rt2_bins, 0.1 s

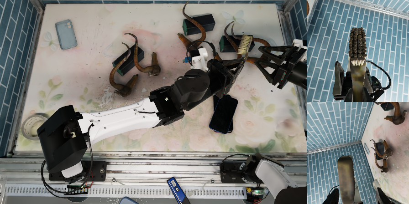R 301 -267 298, 65 71 -28, -27 -13 -95, 50. L 267 -198 312, 57 -82 -2, 20 12 97, 14. Camera -30 22 843, 34 2 -94, 1 -100 -1

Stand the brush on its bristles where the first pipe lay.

0 128 128 129 128 128 128 120 128 128 128 128 128 129 255
